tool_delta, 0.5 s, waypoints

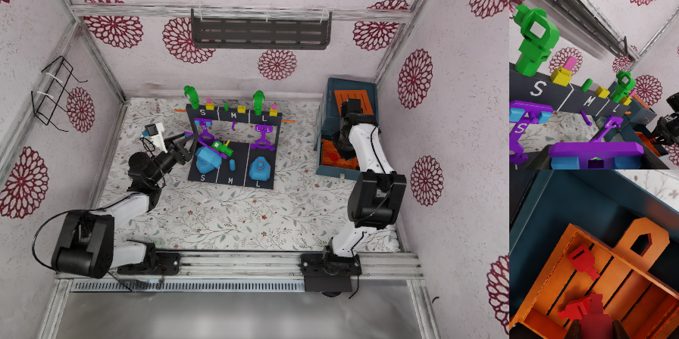R 338 818 519, 22 95 22, 39 12 -91, 23. L -197 714 505, 62 -9 78, 59 -59 -54, 64. Camera 972, 1 88 48, 100 -2 0

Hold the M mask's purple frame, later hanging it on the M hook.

R501511532492502503477 L500500500500500500459
